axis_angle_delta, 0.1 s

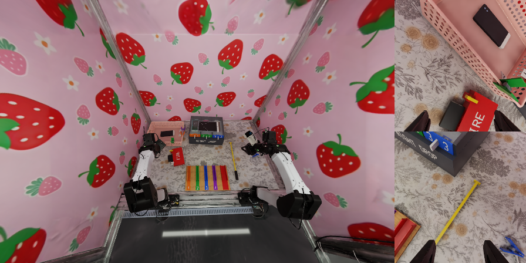R 291 -276 207, 55 32 -77, 50 -86 0, 55. L 333 368 149, 56 5 -83, 62 -68 38, 72. Camera -119 87 893, 63 -2 -77, -3 -100 0

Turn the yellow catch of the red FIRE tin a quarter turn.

right position: 0.0 0.0 0.0; rotation: 0.66 0.09 0.75 0.1; gripper: 5.6
left position: -2.9 -1.1 -1.4; rotation: 0.44 0.23 -0.87 24.7; gripper: 7.2
